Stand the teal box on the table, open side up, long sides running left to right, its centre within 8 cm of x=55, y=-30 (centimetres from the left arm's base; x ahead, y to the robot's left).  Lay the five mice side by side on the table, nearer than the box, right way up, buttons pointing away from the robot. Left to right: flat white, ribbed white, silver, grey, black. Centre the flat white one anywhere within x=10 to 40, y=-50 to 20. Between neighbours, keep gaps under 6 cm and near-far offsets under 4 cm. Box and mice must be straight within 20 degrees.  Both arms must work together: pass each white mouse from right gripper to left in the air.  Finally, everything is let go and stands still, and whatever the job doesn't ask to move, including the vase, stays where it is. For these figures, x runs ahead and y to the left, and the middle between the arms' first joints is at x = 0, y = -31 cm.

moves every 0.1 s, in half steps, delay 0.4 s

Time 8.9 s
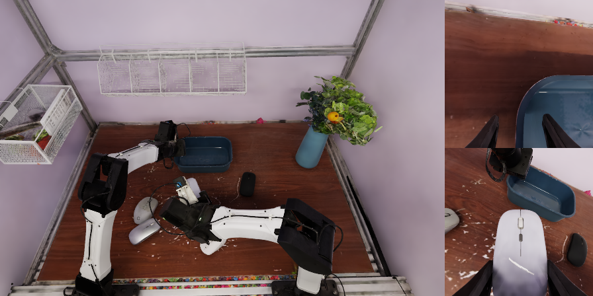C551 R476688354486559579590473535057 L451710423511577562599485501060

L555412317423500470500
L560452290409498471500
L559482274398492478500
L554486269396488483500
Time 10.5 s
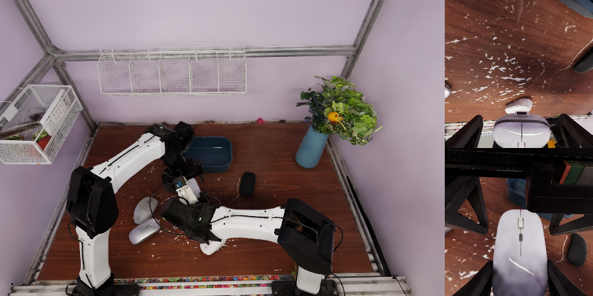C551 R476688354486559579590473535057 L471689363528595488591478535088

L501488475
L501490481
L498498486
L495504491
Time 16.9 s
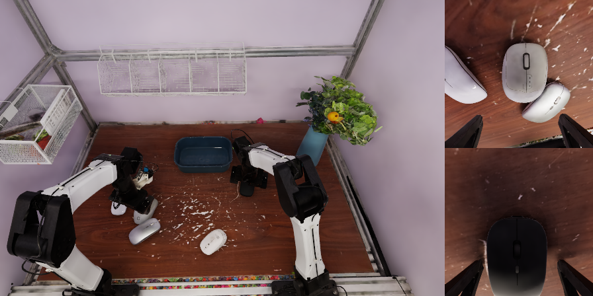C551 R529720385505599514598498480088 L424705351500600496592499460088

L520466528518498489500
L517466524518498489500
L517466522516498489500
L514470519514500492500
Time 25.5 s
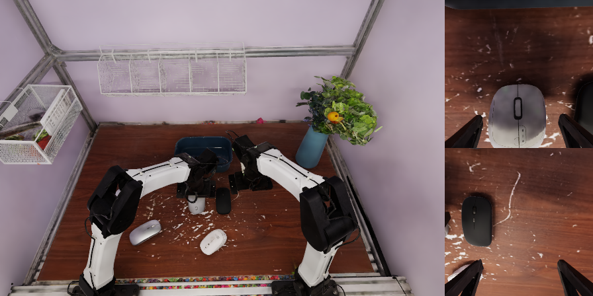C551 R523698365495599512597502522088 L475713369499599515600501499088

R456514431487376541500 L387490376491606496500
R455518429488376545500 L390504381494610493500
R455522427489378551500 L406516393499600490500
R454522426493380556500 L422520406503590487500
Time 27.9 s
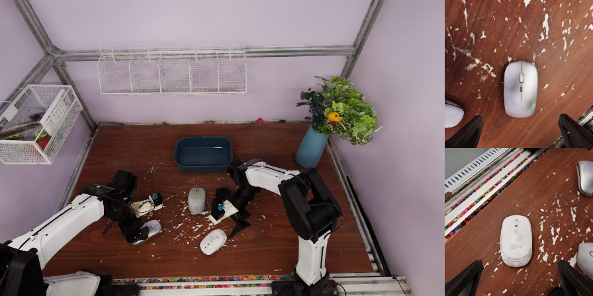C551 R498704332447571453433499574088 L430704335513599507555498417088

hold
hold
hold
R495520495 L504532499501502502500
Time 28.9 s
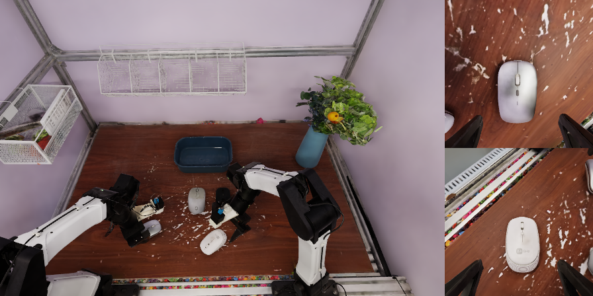C551 R498707328449571451432502573088 L430710332513599504554496416088

R480520516508504506500 L503502520508502500500
R485512514505504505500 L501500510
R489508511 L500500506
R492506508 L499500504
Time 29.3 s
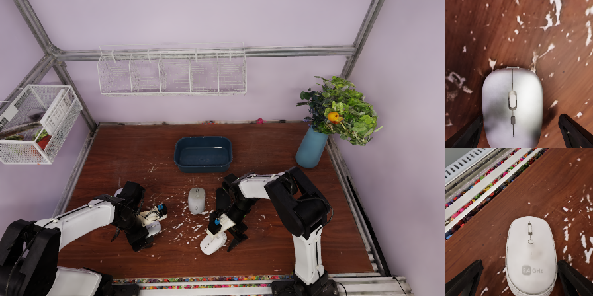C551 R496717325451571449431504572088 L431719333513599504554496416088

R492504508
R493504506
R495504505
R497504503
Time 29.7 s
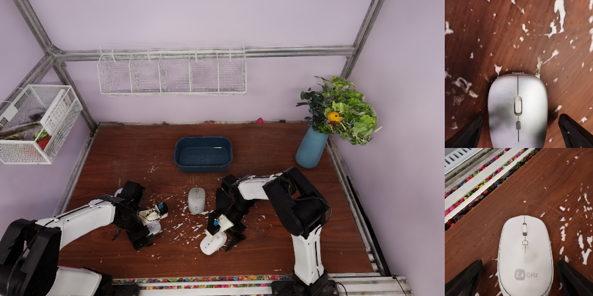C551 R495718326450571451431502573088 L432719334513599506553498415088

hold
hold
hold
hold
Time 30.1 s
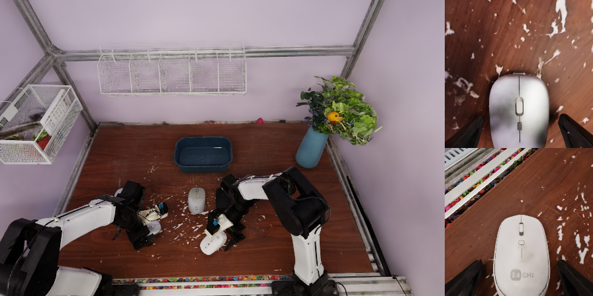C551 R494718327449571452432501573088 L432719335513599506553498415088

R500498500500500500460 L501498502501500498460
R500498500500500500460 L501498502501500498460
R500472500500500500460 L503472503502498499460
R499444502500500500460 L503446503500498500460
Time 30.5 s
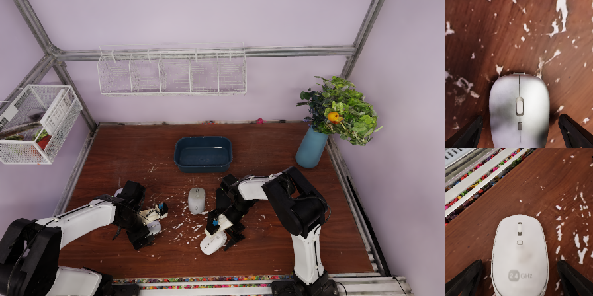C551 R494719327448571452432500574088 L431719335513599506553498415088

R491418513513528486460 L520424534498468501460
R479394529530556475460 L536414563499438502460
R469390544538584479490 L549436586497408503490
R466408557538604487490 L547466587490388503490
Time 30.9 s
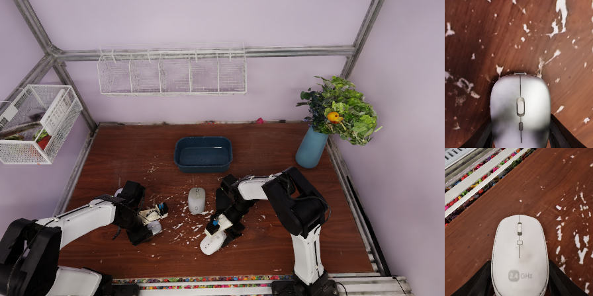C551 R494719326449571452432501574059 L432718335512599506552498415058

R468438573526620505490 L543492588490376503490
R464448587522626521490 L542500592496370501490
R459440592519610532490 L542520590502384501490
R450422597520592540490 L536538585506396500490
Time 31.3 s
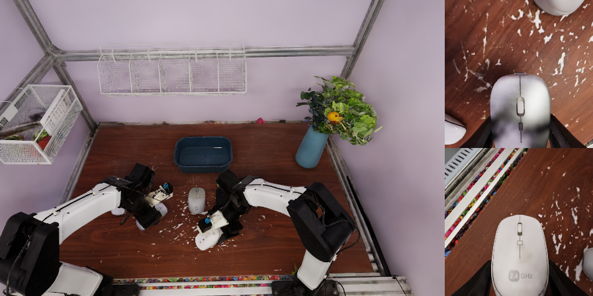C551 R491704327446579471449497586059 L439707346511599510571500429058

R456424587520564536490 L518554557506428500490
R469434567520540528490 L506556536506454500490
R480446549518524520490 L500536523508474500490
R485452537517514516490 L496524516508484500490
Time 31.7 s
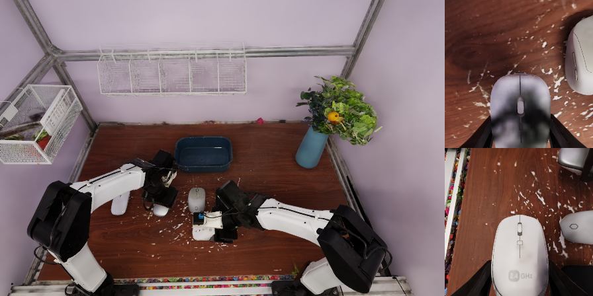C551 R488702331441581505497492600059 L448709360504599510597499476058

R486454533518510514490 L494516508505490503490
R488454530518508514490 L493512504503492503490
R487458527518506512490 L493508504503494503490
R489470520513504509490 L492508502501494504490
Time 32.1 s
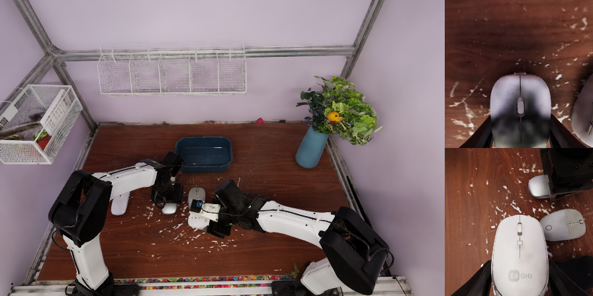C551 R486699337438577517516491598059 L450717364502599512600499497058

R493484512508502506490 L492508500501494504490
R495494505 L491506498499496504490
R499496502 L491506498
R500500500 L494504500
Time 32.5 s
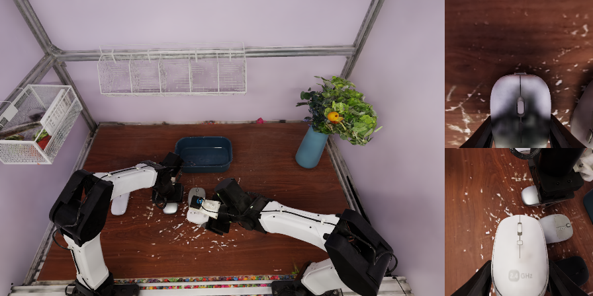C551 R485695340436573524520486597059 L450718365502599514600498499058

L496502499
hold
hold
hold
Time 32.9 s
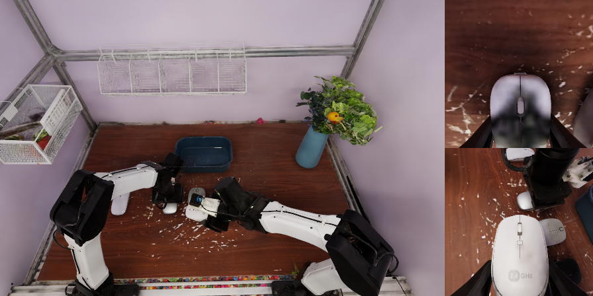C551 R484693341434571526521484596059 L450719365501599514600499500058

R517484495496522493490 L499470498500500500532
R533468491494546487490 L499442498500500500532
R513464511498580484490 L515394502489488489528
R488466541504606484490 L534348509480476474500
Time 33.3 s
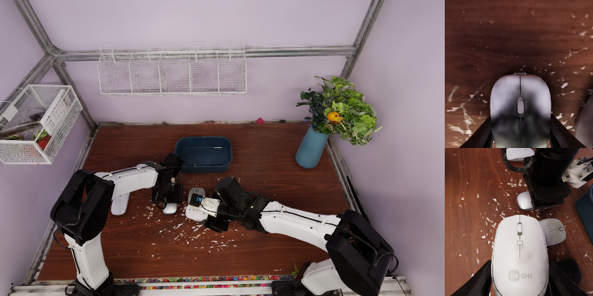C551 R484693341434571526521484596059 L449719365500599514600500501058

R470482571515624494490 L563322511468464459500
R474502584525634501490 L575328494451456451500
R490510582533618505490 L583376456442460456500
R492498577537598513490 L589426423436464464500
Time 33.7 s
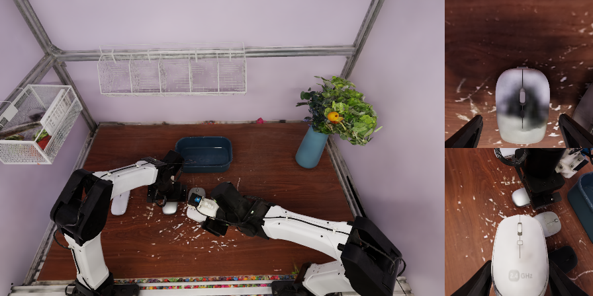C551 R485690339441573534533484593059 L449716364498599510600502502088

R506484560532568510490 L572482401445476476500
R514478542523544508490 L561508406463486485500
R515480525516526504490 L541514430478492489500
R511488516510516499490 L525504456489494491500
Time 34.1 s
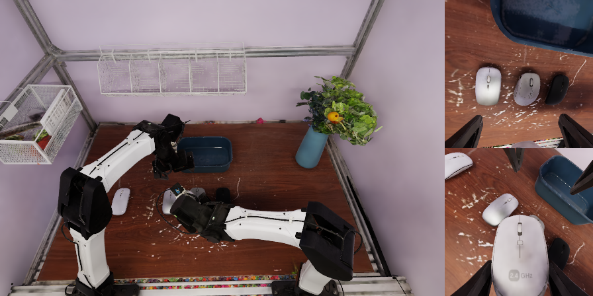C551 R475690348471569566577476559059 L462686374521598504595478522088

R508490512508510498490 L519480484499496488500
R505492509507508496490 L515468496504498486500
R504496507507506496490 L513466496505498488500
R505502505505504495490 L511466495503498489500
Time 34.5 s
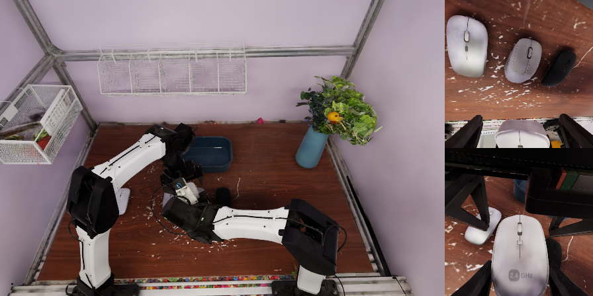C551 R475688353482562576588476541059 L470691361524596485593482533088

R504508501 L509468495503500489500
R502506499 L509468493503500489500
R501504498 L509470493504500491500
L505480495502500493500
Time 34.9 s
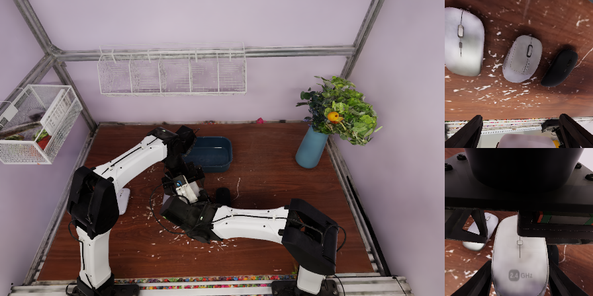C551 R476686354484559579590476537059 L471692360525596485592481535088

L501494498
L500506500
L500508500
L500508500
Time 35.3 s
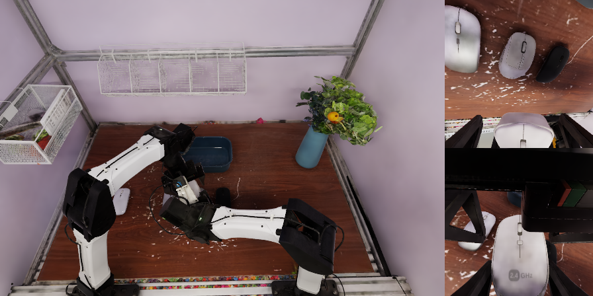C551 R476687354486559580590473535059 L472688360529595487591477535088

L500508500
L500508500
L498508501
L498508501
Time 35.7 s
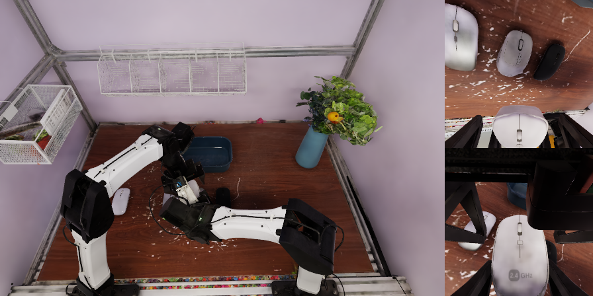C551 R476687354486559580589473536059 L472687360530594488591475535088

L500508500
L500506500
L500506500
L498506501499500502460
L500506500499500502460
L500506500499500502460
L499504502501500502460
L499504502501500502460
L499502502500500500460
hold
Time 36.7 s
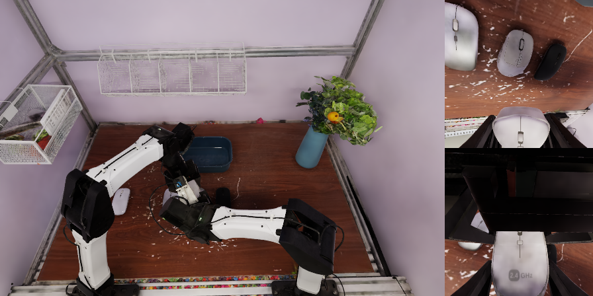C551 R476687354486559580589473535059 L472687360530594487591476535058

R498500501500500500530
R498498501500500500530
R504486478500500500527 L483502519
R509474458 L465496539500502500490
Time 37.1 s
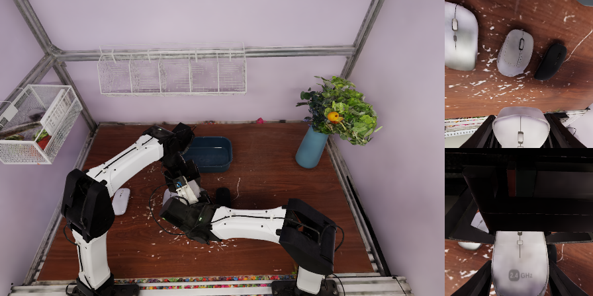C551 R476687354486559579589473536059 L472687359530594487591476535058

R545462438 L422508547497512505490
R580450430 L384520547493524510490
R618462453501508502500 L357534523486536516490
R634484475499508498500 L346542507483546521490
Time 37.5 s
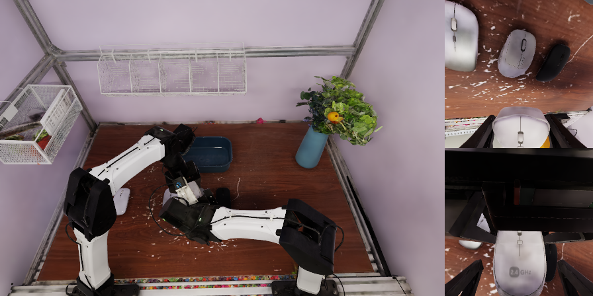C551 R476687352486559579589473537088 L472690360529594485591477535058

R617508494498508494500 L349550496481552522490
R592516501497506490500 L351552494479556520490
R555516505497504490500 L370562495482550517490
R532516504497502490500 L386572494485542514490
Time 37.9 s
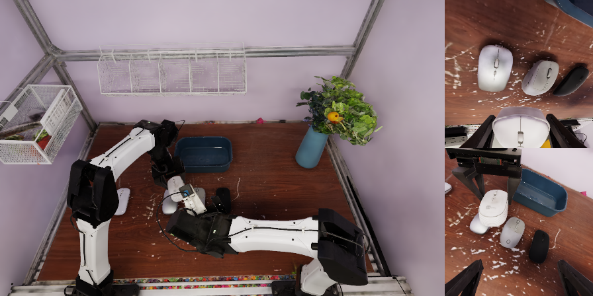C551 R482679343481558579589476539088 L457695369525595481593482533058

R521518500497502490500 L427566491492530508490
R519518501498502492500 L460564492495522505490
R519518501498502492500 L483544499501514502490
R519518501498502492500 L492528502502510499490
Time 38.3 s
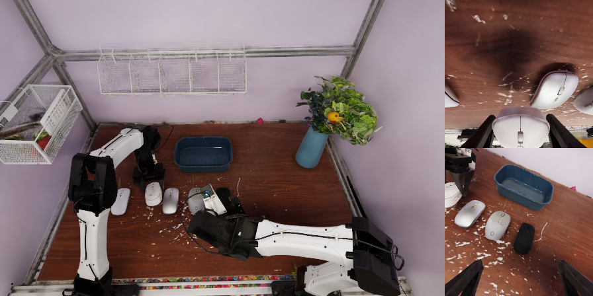C551 R496677342482557580590476537088 L432708370508594466599496513058

R515512502498502494500 L496510501502506499490
R511506501
R504502501
hold
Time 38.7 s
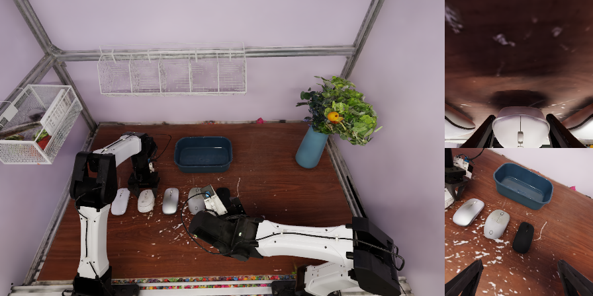C551 R497679341483558580590475537088 L426719369502593462600499504058

hold
hold
hold
L496470499502502499532
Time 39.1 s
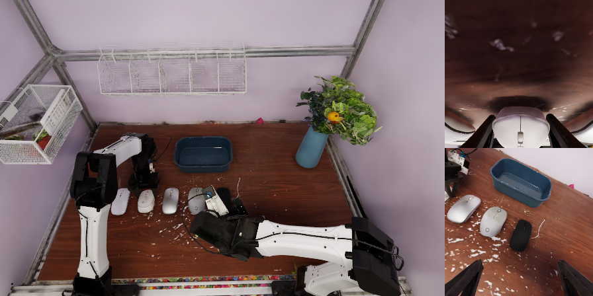C551 R498680342485559579589474536088 L426719369502593463600499503058

L496440501502502501532
L462400513523500502527
L430360524546498502500
L396352535566498500500
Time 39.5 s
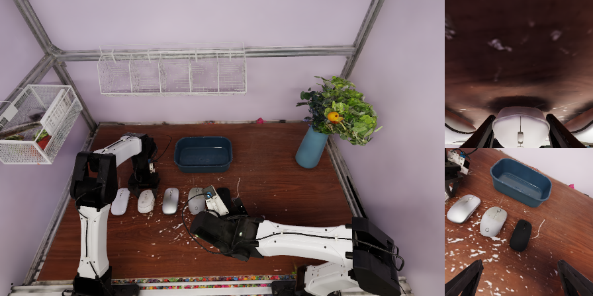C551 R498680342485559579589474536088 L426719369502593463600499502059

L374366546577498501500
L394410546561502502500
L421446543542504503500
L462472535523506502500
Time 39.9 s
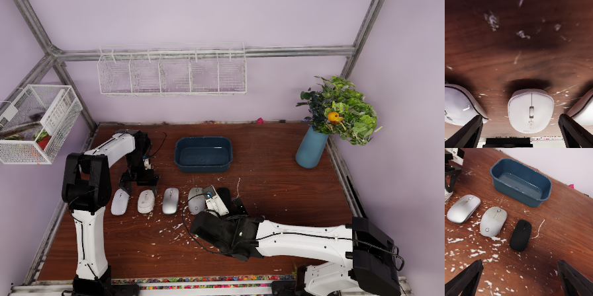C551 R498680342485559579589474536088 L420710370501596473600499501088

L487478522515506500500
L499478513510504499500
L502478508508502500500
L502478508508500498500
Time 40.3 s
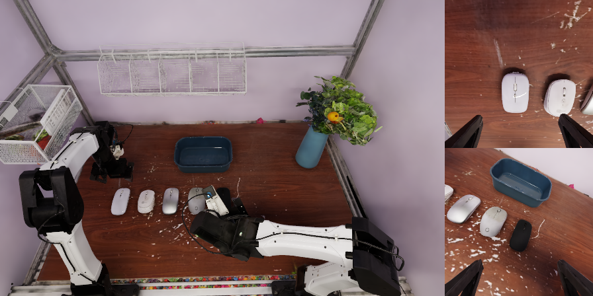C551 R498680342485559579589474536088 L402697375501600500600499504088

L504478505506500498500
L504478505506500498500
L504480505506500498500
L502480506506500498500
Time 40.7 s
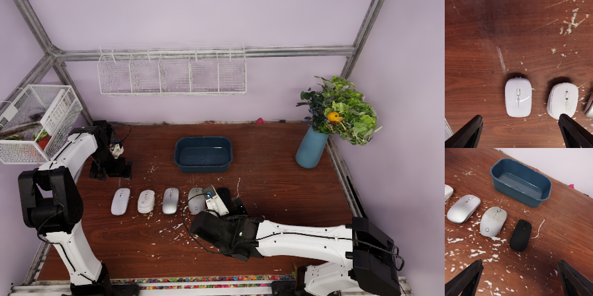C551 R498680342485559579589474536088 L402697376500600502600500501088

L502482506
L501488504
L501496502
hold
hold
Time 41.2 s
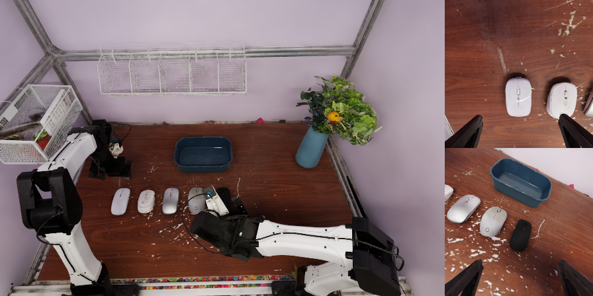C551 R498680342485559579589474536088 L402696377500600504600500501088

hold
hold
hold
hold
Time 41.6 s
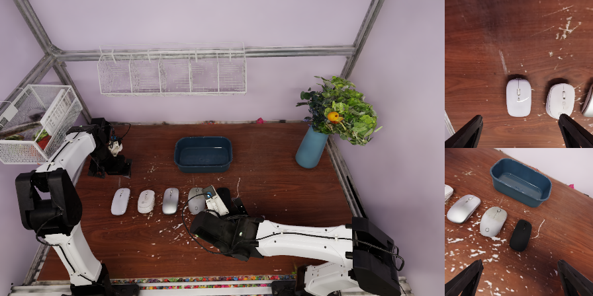C551 R498680342485559579589474536088 L402694377500600506600500501088

hold
hold
hold
hold
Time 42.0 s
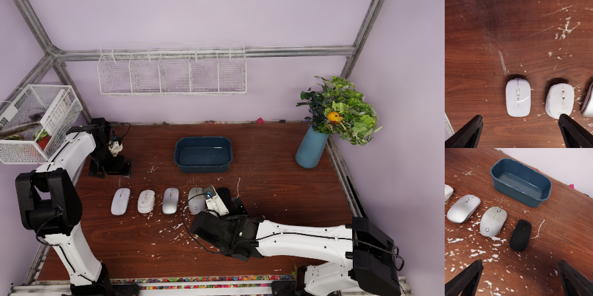C551 R498680342485559579589474536088 L402694377501600506600499501088

hold
hold
hold
hold
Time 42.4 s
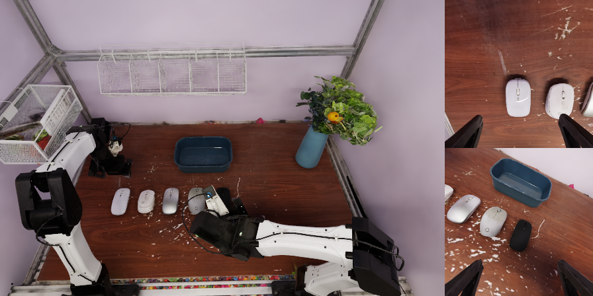C551 R498680342485559579589474536088 L402694377501600506600499501088

done
